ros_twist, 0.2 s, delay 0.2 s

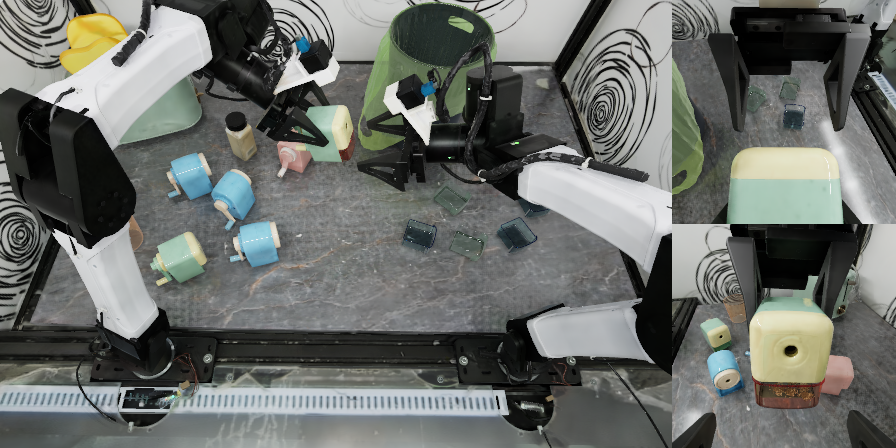R 284 -53 224, 20 94 -27, 98 -21 -2, 86. L 306 20 241, -21 -81 -55, -97 23 3, 54. Camera -129 -1 703, 49 0 -87, 1 -100 0

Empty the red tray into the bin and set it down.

right_twist: {linear: {x: 0.006, y: 0.034, z: -0.014}, angular: {x: 0.00, y: 0.00, z: 0.00}}
right_gripper: {position: 0.075}
left_twist: {linear: {x: 0.000, y: 0.000, z: 0.000}, angular: {x: 0.00, y: 0.00, z: 0.00}}
left_gripper: {position: 0.040}
